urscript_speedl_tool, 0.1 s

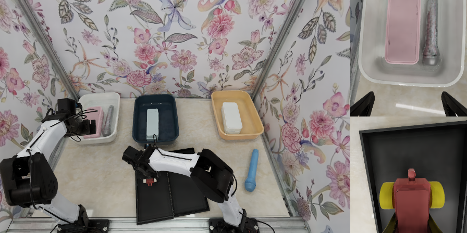R -112 835 357, -7 97 25, 99 4 12, 28. L -431 737 529, -8 88 47, 99 0 17, 92. Camera 888, 1 77 64, 100 -1 0

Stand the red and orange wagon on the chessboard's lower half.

speedl(in_tool([-0.011, -0.003, 0.027, 0.02, 0.02, 0.00]), a=5) # right
rq_move(255) # right
speedl(in_tool([0.000, 0.000, 0.000, 0.00, 0.00, 0.00]), a=5) # left
rq_move(0) # left
